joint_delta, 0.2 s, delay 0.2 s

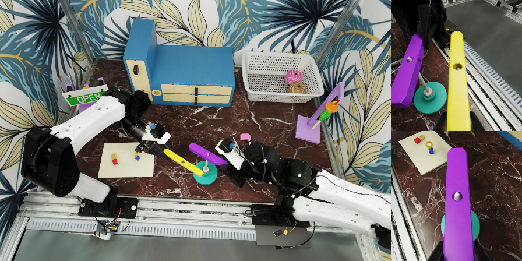R joints 66 38 33 -33 5 3, 119 -81 165, 38 68 -63, 87 -50 -1, 24. L joints -23 81 62 -82 62 104, 127 91 201, -44 -77 -46, -87 50 0, 18. Camera -173 6 848, 52 0 -86, 4 -100 2

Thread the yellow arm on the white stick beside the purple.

R492493457544494496476 L500500500500500500482
